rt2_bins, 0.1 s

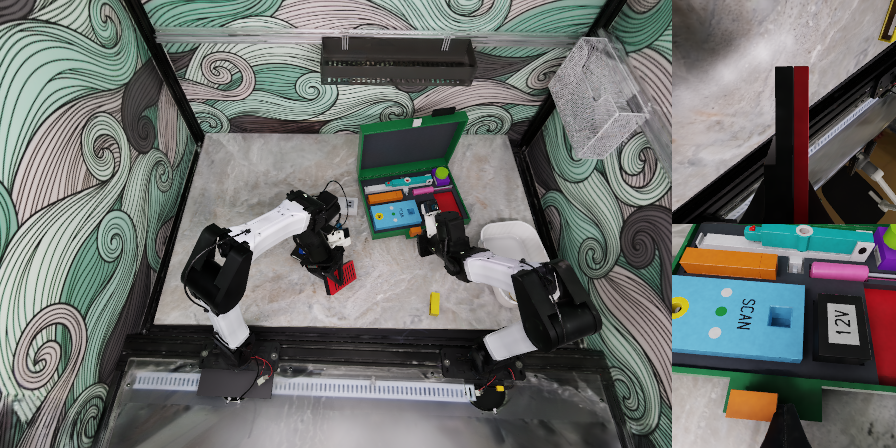R 350 -183 52, 71 20 -68, 29 -96 2, 0. L 172 65 106, -43 -42 -80, -25 -79 55, 18. Camera -159 45 956, 50 3 -86, 3 -100 -1

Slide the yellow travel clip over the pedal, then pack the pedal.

0 128 128 128 128 128 128 255 128 128 128 128 128 128 255
